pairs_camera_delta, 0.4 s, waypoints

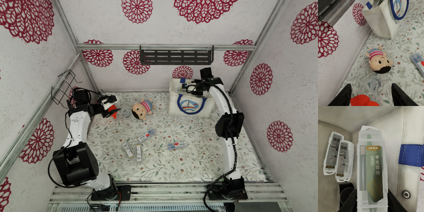R 229 -116 996, -32 4 95, 3 -100 5, 40. L -244 -9 811, 63 -20 75, 43 90 -13, 58. Camera 886, 0 -64 -77

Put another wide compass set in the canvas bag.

R: position x=-9 y=+55 z=+56 rotation rx=-12.2 ry=-0.1 rz=+5.2 grip=-40 | L: position x=+0 y=+0 z=+0 grip=-1
